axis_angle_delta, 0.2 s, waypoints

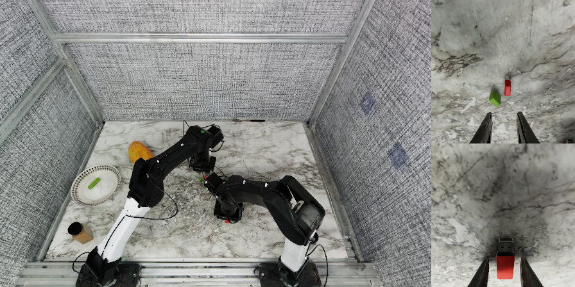R 203 -105 13, -1 -1 -100, -17 -98 1, 33. L 385 -5 59, 2 0 -100, -20 -98 -1, 24. Camera -138 -56 893, 64 0 -77, 0 -100 0

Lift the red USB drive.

right position: 0.0 0.0 -0.2; rotation: -0.34 0.88 0.34 0.5; gripper: 0.0
left position: 0.2 -0.2 -0.6; rotation: 0.24 -0.45 -0.86 0.5; gripper: 2.4
